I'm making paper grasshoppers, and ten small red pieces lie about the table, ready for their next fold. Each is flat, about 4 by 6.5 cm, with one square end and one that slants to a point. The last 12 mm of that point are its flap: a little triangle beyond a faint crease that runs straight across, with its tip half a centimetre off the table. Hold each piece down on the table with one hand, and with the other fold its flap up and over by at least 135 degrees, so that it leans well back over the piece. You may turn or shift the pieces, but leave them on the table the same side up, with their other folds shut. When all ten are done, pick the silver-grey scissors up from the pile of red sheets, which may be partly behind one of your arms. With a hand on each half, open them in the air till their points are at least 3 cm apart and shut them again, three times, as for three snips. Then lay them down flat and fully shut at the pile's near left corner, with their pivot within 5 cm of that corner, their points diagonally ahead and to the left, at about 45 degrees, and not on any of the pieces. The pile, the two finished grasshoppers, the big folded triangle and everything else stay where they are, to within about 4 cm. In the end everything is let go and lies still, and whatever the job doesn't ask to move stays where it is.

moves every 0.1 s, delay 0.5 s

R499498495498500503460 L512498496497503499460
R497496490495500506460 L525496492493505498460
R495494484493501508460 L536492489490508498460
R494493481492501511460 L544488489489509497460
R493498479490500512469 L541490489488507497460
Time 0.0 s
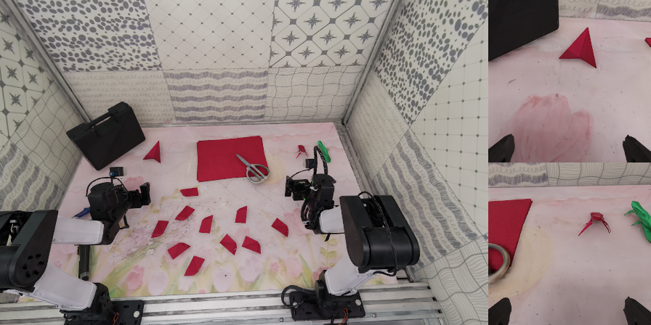C552 R551683378490543590599503510095 L403684370498546589600496505095

R493504476488500512488 L539496486485507497473
R492505475487500513500 L539499484483506498489
R493505476487500513500 L537498484484506498500
R493505476487500513500 L539496484485506497500
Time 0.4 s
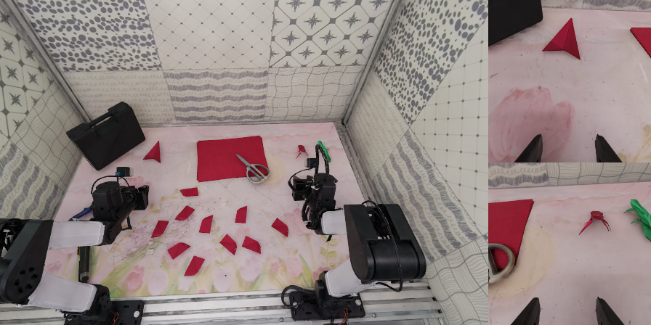C552 R551681376489544589599506509047 L409684368503550586600495500047

R493504476486500513500 L538496483485506497500
R492502477487500513500 L538495484485506497500
R492499478488500513500 L539495484485507497500
R491497480489501513500 L541498483484508497500
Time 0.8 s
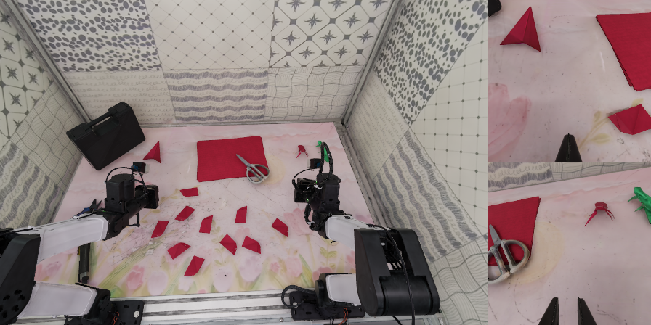C552 R549678370485549586598517507017 L425681366515561578599491488000

R492495482490501513500 L540502482484508498500
R492495482490501513500 L542503481483508498500
R492495481490500513500 L543502481483508497500
R492495481491500513500 L542500482484508497500
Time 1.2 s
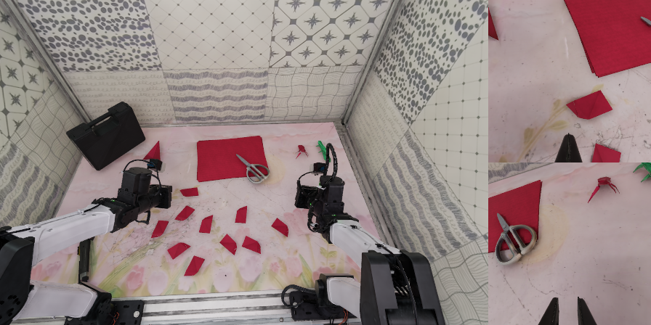C552 R548679364481557580596527504017 L437679363523569569597486481000

R491496481491500513500 L543501481484509496500
R491496481491500514500 L543501480484509496500
R490496481491500513500 L543502480484509497500
R491496481491500513500 L544502480484509497500
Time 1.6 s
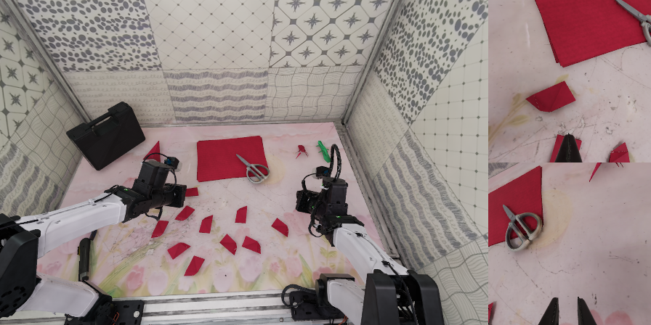C552 R547679357475563574593538499017 L451678359531577556595481474000

R490496481491500513500 L544502480483509497500
R491497482491500513500 L542503480483509497500
R490498481491499513500 L543504479483509497500
R490498481491499514500 L543505477483510497500
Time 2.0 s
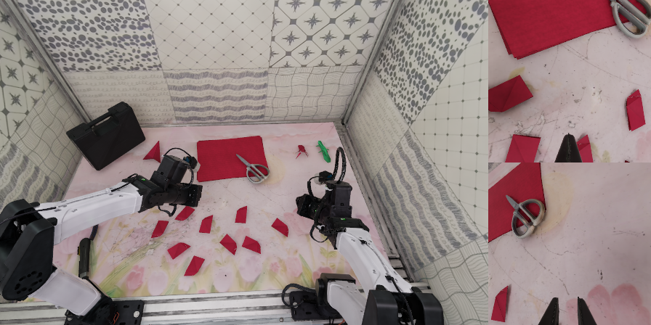C552 R546679351469567568588547494017 L465678356538582542591474468000

R490498481492499513500 L543505477483510497500
R489499480491499514500 L543505477483510497500
R488501478491499514500 L543505477483510497500
R489503478491499514500 L542505477483510497500
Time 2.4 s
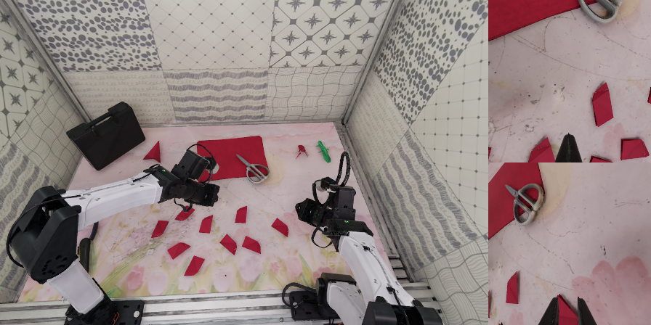C552 R544680345463569562583555488017 L479679353544586527587467464000

R488505476490499514500 L542506475482510497500
R487508474489499514500 L542507475482510497500
R487509474489499514500 L541507475482510498500
R487509474489499514500 L541508474482511498500
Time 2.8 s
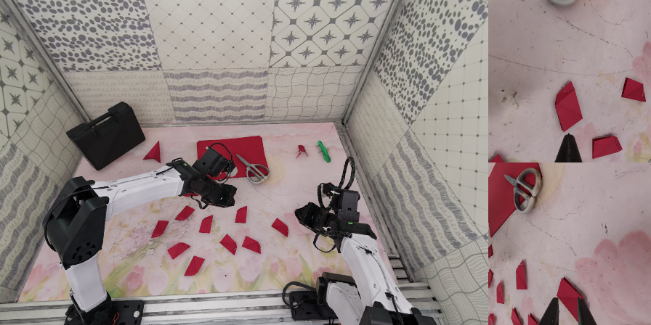C552 R543681340457570557577562482017 L493681350549587512582459460000

R487508474490499514500 L541507473482511498500
R487508475490498514500 L537507473482510499500
R488505480493498511500 L524506476485508500500
R489504482494497510500 L518505477486507501500
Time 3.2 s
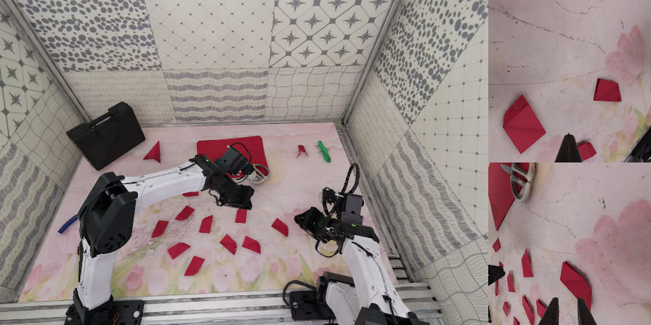C552 R542682335450570551570568476017 L507683347553585496576451458000

R489503483495497509500 L515505479486506501500
R490504484495498509500 L516504482488506500500
R490507488496497507500 L509508483490505501500
R490509492497497506500 L502511483492504502500
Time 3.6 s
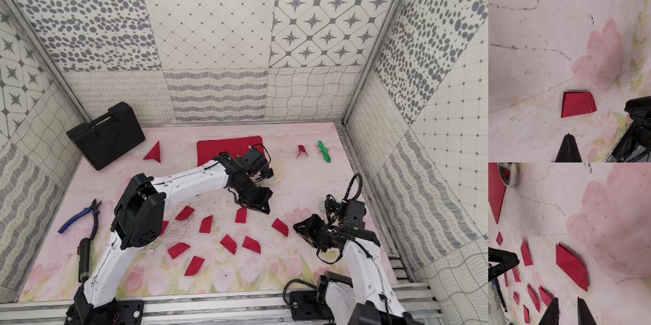C552 R541685329444569546562571468017 L522686344555581481570443458000

R491510496498498505500 L499510486493503502500
R492508499500498504500 L500509489495502501500
R493503500501499503500 L500509489495502501500
R493503501501499503500 L500511490495502501500
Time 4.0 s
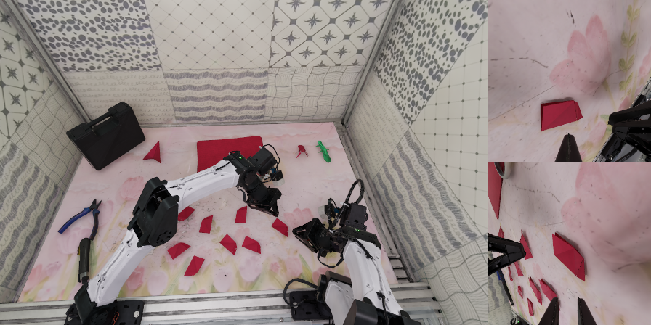C552 R540686326441568543558573465017 L528687342555579473567439459000

R493504501500499503500 L500513490495502501500
R492505500499499503500 L500514490496502501500
R494504500499499503500 L500515490496502501500
R495503500 L500513491496502501500
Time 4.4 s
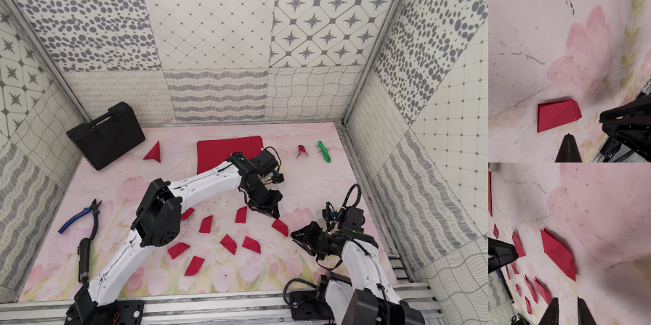C552 R539690325439568541557573463017 L528688341554578470568438460000

R496502499 L501510491496502500500
R496501498 L501508491496502500500
R496501497 L501509491496502500500
R496501496 L500508491496502500500
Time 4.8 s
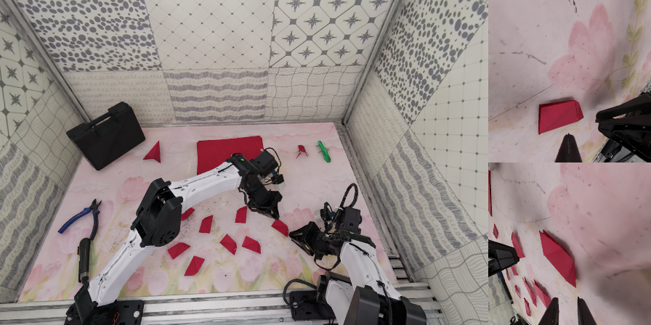C552 R538691326439567541557574464017 L528689340554578470568438460000

R495501496 L501507491496502500500
R496500497 L500507492496502501500
R496499497 L500505494
R497499498 L500502496
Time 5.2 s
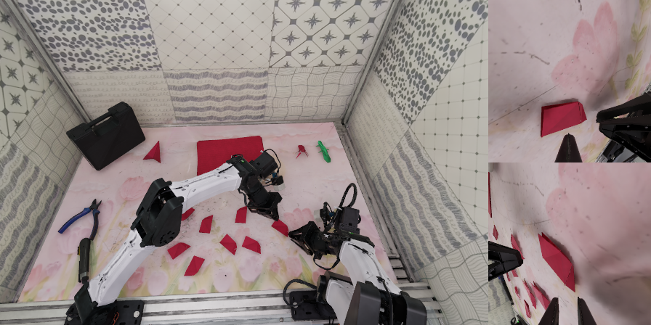C552 R538692327439567542557574464017 L528690340554578469568438460000

R498499499 L500497499
R499500499 L500495500
R499500499 L501495501
L501496501
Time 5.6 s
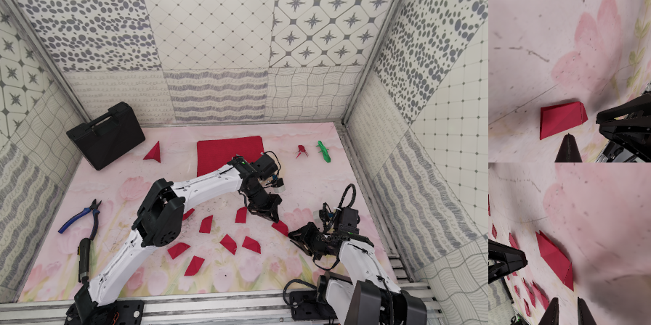C552 R537693326438567541556574464017 L528692339554577467567437462000

L501496501
L500498501
hold
hold
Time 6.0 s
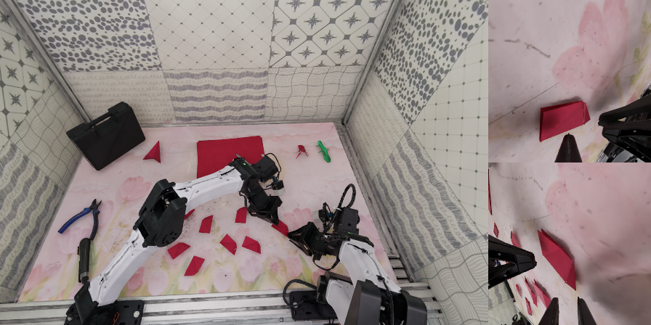C552 R537692326437566540555575464017 L528693338553577465567437462000

R501503500500502500500 L505503499
R502505501500503500500 L509507497
R501508503501503499500 L509508497
R502507507502503498500 L505511498
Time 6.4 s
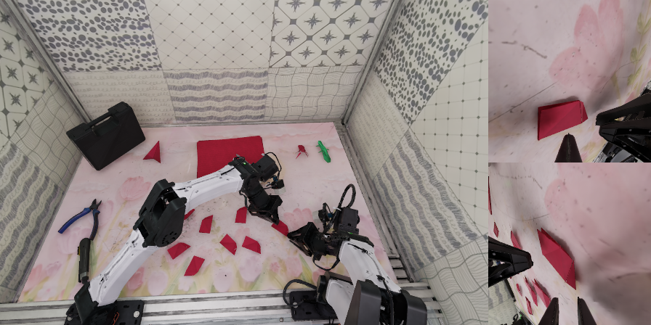C552 R537692326437566540555575463017 L528692338553577465567436462000

R501505509502502498500 L502511501
R502503511502502497500 L501509504
R502502512502502497500 L501509504
R502501512502502497500 L501510504
R502501512502502497500 L500512503
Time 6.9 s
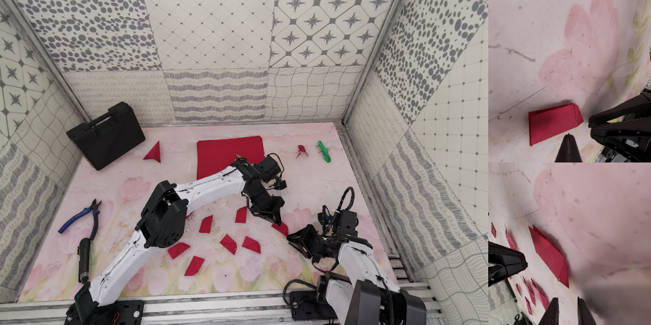C552 R536694324436566540554575461016 L530693337553577465566436460000

R503501511502502497500 L499513503
R504501510502503497500 L499515502
R505501508502503497500 L498517502
R504499508502502497500 L491530501499498507500
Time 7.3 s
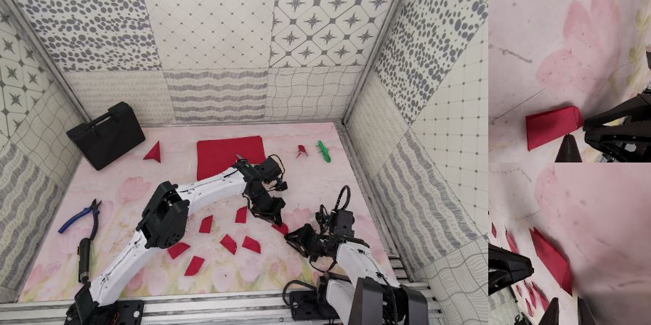C552 R535695326436566539553575461016 L530693337553577465566436460000

R504498507503501497500 L485542500498497511500
R504497507503501497500 L483544500498497512500
R503493509504501498500 L481541499499497513500
R501489511505500499500 L479545498499497515500
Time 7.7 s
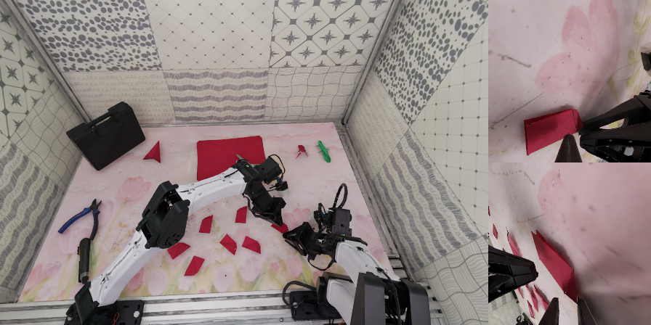C552 R534695327436565540553576461016 L531694337554577465565436460000

R499485514506499499500 L481542497498497514500
R497482516507499500500 L482540496498497513500
R496480518507499500500 L482541495498498513500
R496480519507499500500 L482543494498498514500
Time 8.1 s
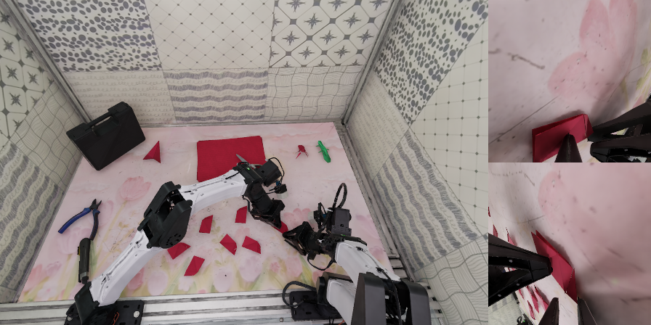C552 R534695327436565540553575461016 L530697337553577464566436460000

R498482518506500499500 L483540495498498513500
R500485517505502499500 L483538496498498512500
R506487512503503497500 L483538498499497512500
R511488508502504495500 L482538500499497513500
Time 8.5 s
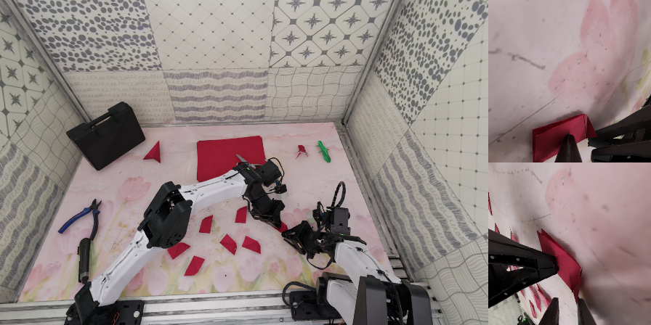C552 R532694328435565539553576462016 L530697336553577464566436461000

R518488506504505496500 L483536500499497512500
R522490504505504498500 L484534500499497511500
R519493503505503499500 L484534500499497511500
R509493503505499499500 L484533500499497511500
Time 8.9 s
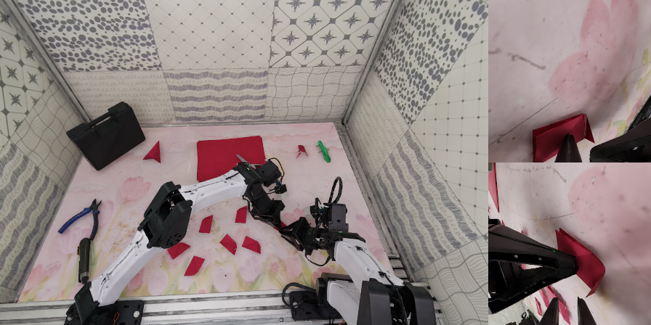C552 R530691329433564539552577463016 L530697336553577464566436461000

R502492504505497499500 L485531500499497510500
R502496504504498498484 L486531501499497510500
R503499504503499497484 L486531501499497510500
R503502503502499496495 L486530501499497510500
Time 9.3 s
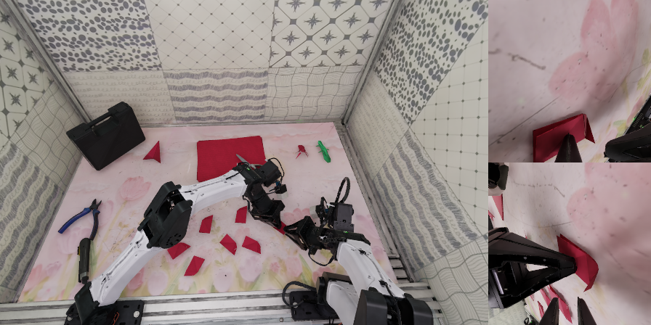C552 R534689330436564543551577461016 L530697336553577464566436461000

R503505502501499496500 L487529501500497510500
R503507501501499496500 L487529501500497509500
R504510501500499495500 L487529501500497509500
R504508502501499495500 L487528501500497509500
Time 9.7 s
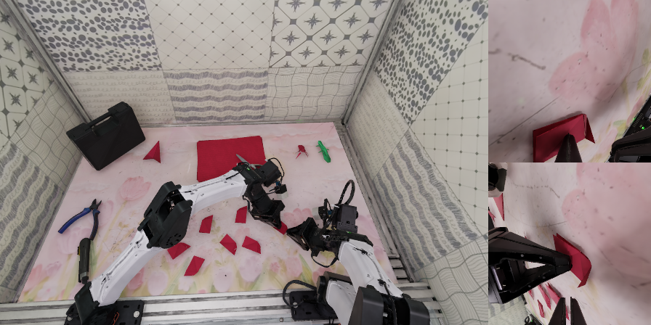C552 R535689329436563543550577461002 L530697336553577464566436461000

R505505504502499495500 L487528501499497509500
R505503504503500495500 L487529501499497509500
R505502505504500495500 L487528501500497509500
R505501505504500495500 L487529501500497509500
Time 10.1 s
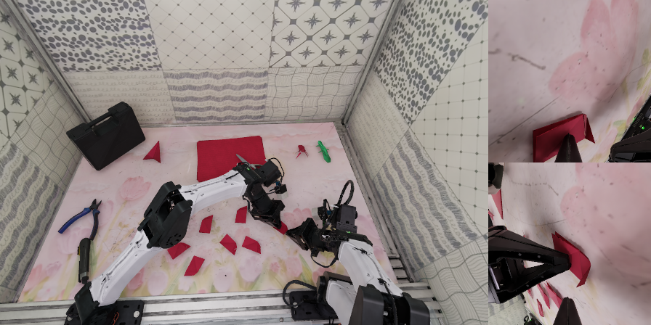C552 R535690328435564542551577461000 L530697336553577464566436461000

R505501505504500495500 L487529501500497509500
R504500505503500496500 L487528501500497509500
R503500503502500497500 L487529501500497509500
R502500502 L487528501500497509500
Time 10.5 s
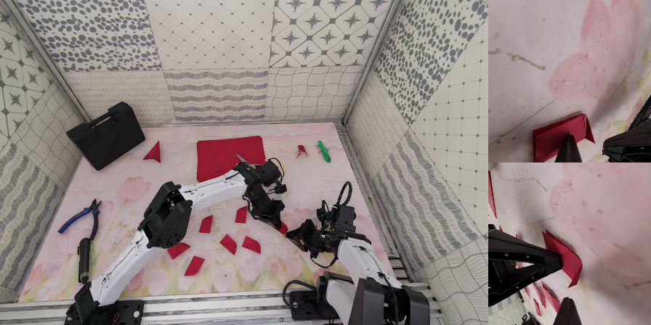C552 R535692327435565540551576460000 L530697336553577464566436461000

L487528501500497509500
L487529501500497509500
L487528501500497509500
L487529501500497509500
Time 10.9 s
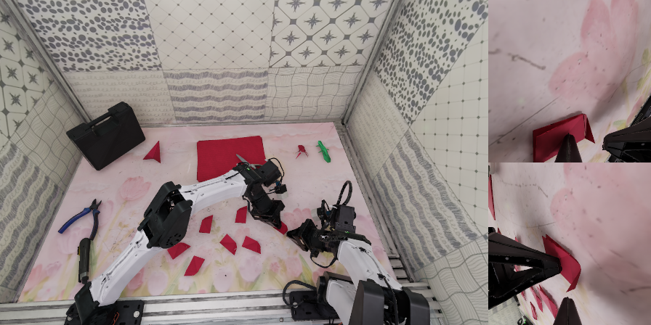C552 R536692328437566542554575462000 L530697336553577464566436461000

R497502503 L484533500499497511500
R495504506 L482538500499497513500
R494505507 L480541499499497514500
R495505506 L479543498499497515500
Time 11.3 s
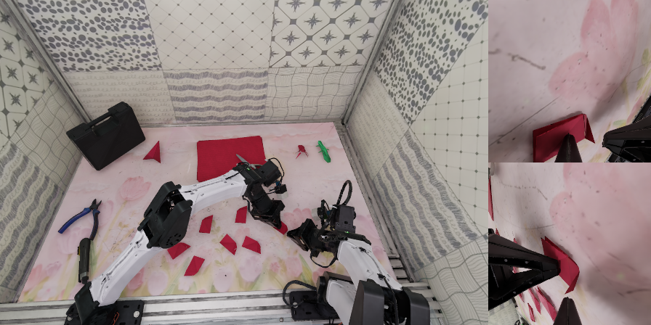C552 R536692329438567542555575462000 L530697336553577464566436461000

R496505506 L481541498499497514500
R496504506 L482539498499497513500
R497506505499503501500 L481541498499497513500
R499507503498503501500 L480542497499497514500
R500508502498503500500 L481541497499497514500
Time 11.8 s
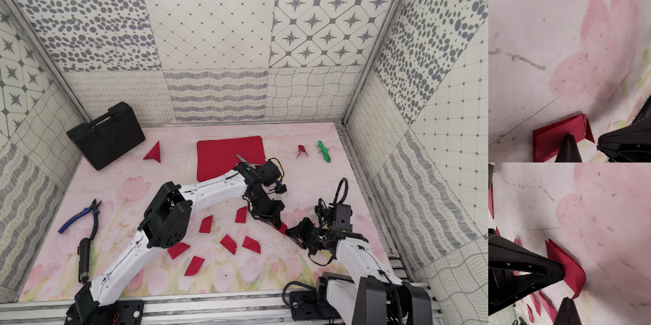C552 R535692330438566542556575464000 L530697336553577464566436461000

R501509501497503499500 L482539497499497513500
R502509500497503499500 L481540497499497514500
R503510499496504498500 L480542497499497515500
R503509498497503499500 L481540497499497514500
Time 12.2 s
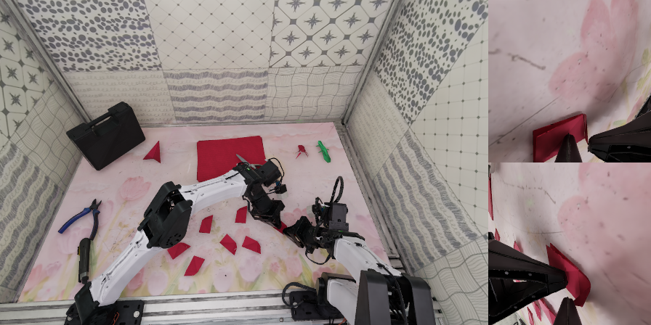C552 R533694332438566542556575464000 L530697336553577464566436461000

R502508497497503499500 L482539498499497513500
R500497498498502500500 L486531500500497510500
R498487499499501502500 L489525501500497508500
R498483499499500502516 L491515502500497507500
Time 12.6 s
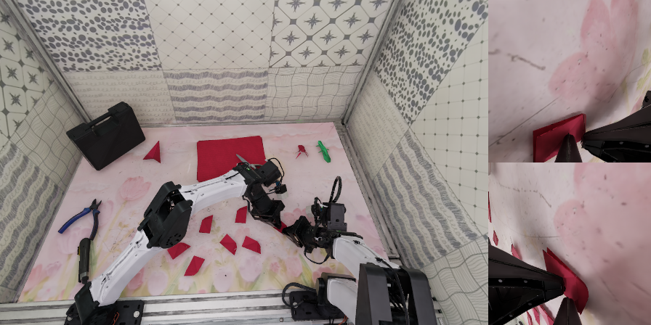C552 R533695332438567542556574463000 L530697336553577464566436461000

R498481500499500502516 L493507502500498505500
R498484499498500502513 L494501502500498504500
R497490497497500502500 L494501502501498504500
R497491496497500502500 L496497503501498503500
